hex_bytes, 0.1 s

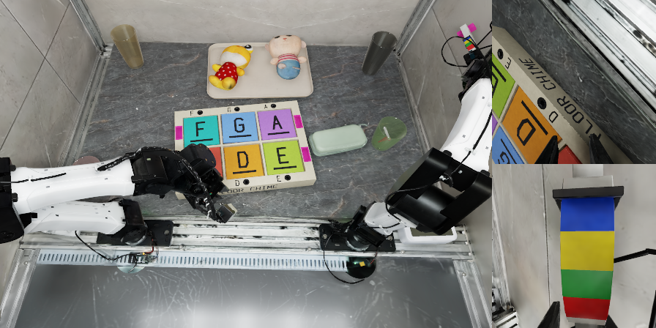R 584 549 432, 73 65 20, 67 -74 -2, 29. L -62 738 292, 53 84 14, -62 49 -61, 24. Camera 840, 0 89 45, 100 -1 0

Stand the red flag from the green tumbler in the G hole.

8117BE73D7EB7EF810ABC800800800800800800BE1
